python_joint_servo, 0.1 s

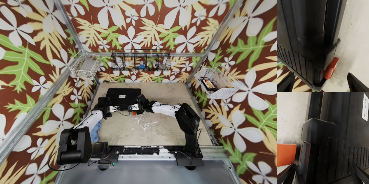R joints 46 118 80 -11 0 -59, 361 82 70, 43 47 -77, 83 13 54, 93. L joints 4 80 40 -17 -2 87, 332 331 79, 54 7 -84, -83 -9 -55, 93. Camera -45 63 797, 63 0 -78, 0 -100 0
right.servo_j([0.803, 2.062, 1.389, -0.194, -0.001, -1.034])
right.gripper.move(0.093)
left.servo_j([0.070, 1.390, 0.701, -0.298, -0.036, 1.524])
left.gripper.move(0.093)

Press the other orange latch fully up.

right.servo_j([0.858, 1.996, 1.298, -0.074, 0.081, -1.003])
